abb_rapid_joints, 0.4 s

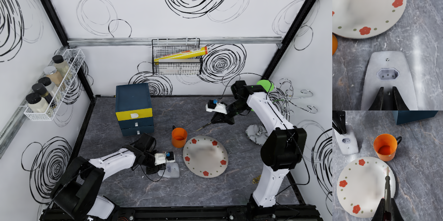R joints 4 112 106 -78 -36 -80, 381 -173 208, 4 59 -80, 100 -8 -1, 9. L joints -32 84 38 -21 30 50, 210 78 65, 3 -62 -79, -100 -4 -1, 15. Camera -119 74 886, 64 -1 -77, -1 -100 1
T_ROB_R: MoveAbsJ [4.2,111.8,105.8,-78.2,-36.2,-79.6], vmax, fine, tool0;
T_ROB_R: g_MoveTo 9.1;
T_ROB_L: MoveAbsJ [-31.6,84.0,38.5,-20.7,30.4,50.0], vmax, fine, tool0;
T_ROB_L: g_MoveTo 15.3;

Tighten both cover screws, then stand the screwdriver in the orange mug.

T_ROB_R: g_MoveTo 0.0;
T_ROB_L: MoveAbsJ [-31.7,82.8,39.3,-22.6,30.4,49.4], vmax, fine, tool0;
T_ROB_L: g_MoveTo 36.5;
